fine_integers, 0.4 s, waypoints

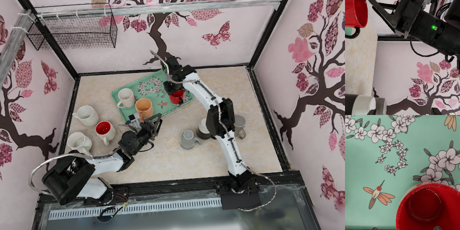R 497 -35 133, 39 21 -90, 42 -91 -3, 46. L 286 34 191, 75 -66 -2, 2 -1 100, 44. Camera -130 -11 956, 49 -2 -87, -7 -100 -2
49741,-3477,13301,-28743,-6220,-6534,4591,28598,3417,19087,14831,6711,6516,4374

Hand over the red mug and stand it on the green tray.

49545,-3603,15833,-28587,-6213,-7068,4620,28598,3417,19087,14857,6711,6519,4446
